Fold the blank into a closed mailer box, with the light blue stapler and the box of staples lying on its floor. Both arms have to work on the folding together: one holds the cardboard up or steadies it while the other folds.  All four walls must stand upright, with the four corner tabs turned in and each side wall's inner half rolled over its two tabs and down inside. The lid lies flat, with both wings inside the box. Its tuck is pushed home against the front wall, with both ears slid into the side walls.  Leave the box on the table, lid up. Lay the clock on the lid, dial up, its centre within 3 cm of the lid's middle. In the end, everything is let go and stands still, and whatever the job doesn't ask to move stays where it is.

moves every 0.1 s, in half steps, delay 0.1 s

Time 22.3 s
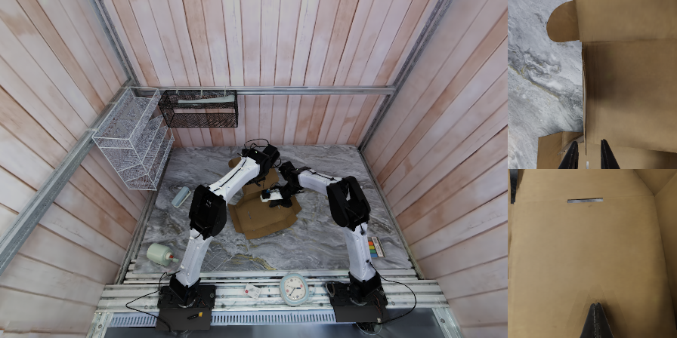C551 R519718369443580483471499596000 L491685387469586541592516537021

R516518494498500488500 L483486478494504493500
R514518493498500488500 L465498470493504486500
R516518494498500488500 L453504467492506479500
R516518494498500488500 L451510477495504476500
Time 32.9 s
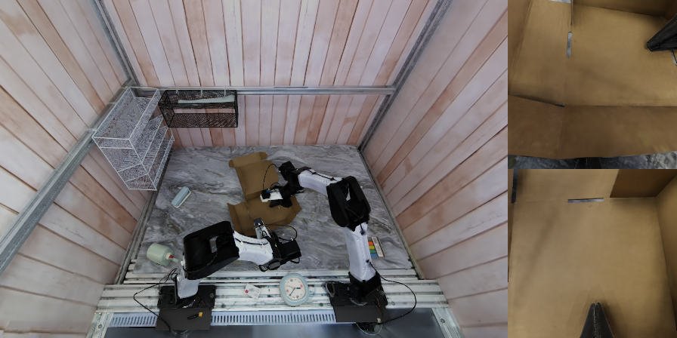C551 R519718369443580483471499596000 L509716336489571569593483532000

R516518494498500488500 L506456518464512482500
R516518494498500488500 L507462518468510482500
R514518493498500488500 L511466520475510483500
R514518493498500488500 L514472517484508487500
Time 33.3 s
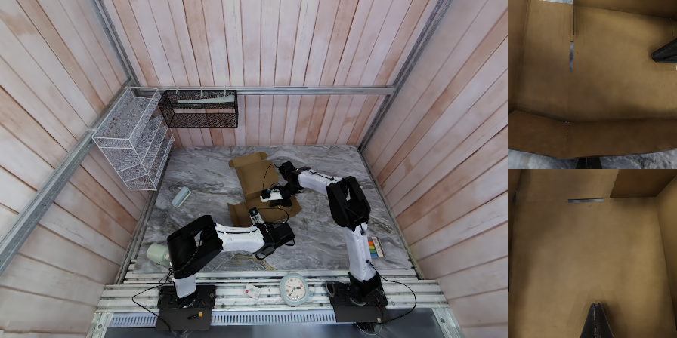C551 R519718369443580483471499596000 L506713341493580559593484534000

R516518494498500488500 L515476515490506487500
R516518494498500488500 L517476512497504488500
R516520494498500488500 L517476505498502488500
R516518494498500488500 L520476504499500487500
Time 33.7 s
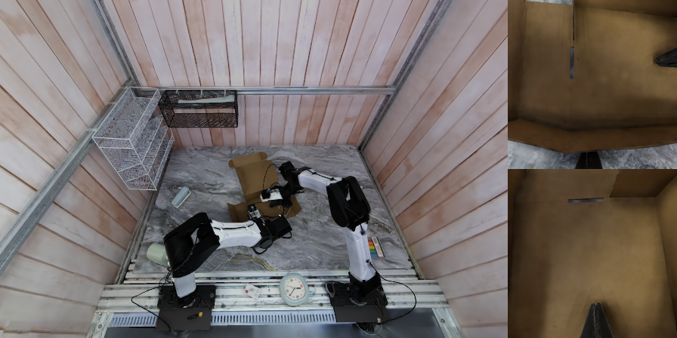C551 R519718369443580483471499596000 L505713342493582556593485533000

R516518494498500488500 L520476504499500487500
R514518493498500488500 L520476504499500487500
R514518493498500488500 L520476504499500487500
R516520494498500488500 L521476502499500487500
R516518494498500488500 L514482502499500491500
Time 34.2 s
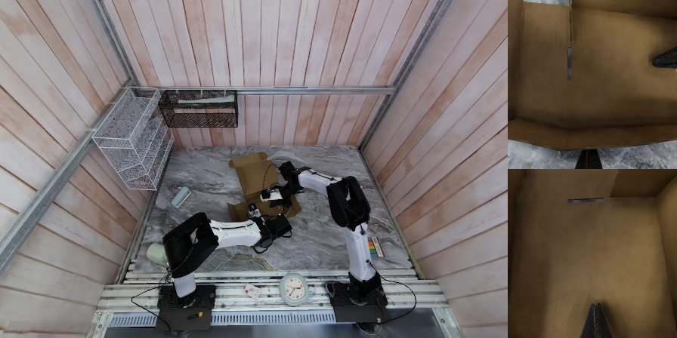C551 R519718369443580483471499596000 L506711343496583556593482533000

R516518494498500488500 L509494499
R516520494498500488500
R514520493498500488500 L499504497
R516518494498500488500
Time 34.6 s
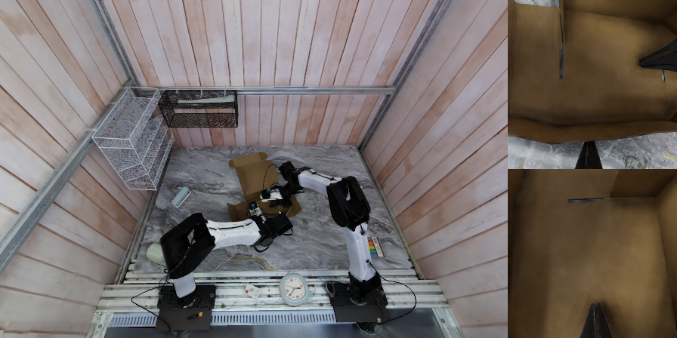C551 R519718369443580483471499596000 L507709343498583556592480533000

R516518494498500488500
R516518494498500488500
R516518494498500488500 L497502492501498498500
R516518494498500488500 L494502482503498497500
R516518494498500488500 L482504475
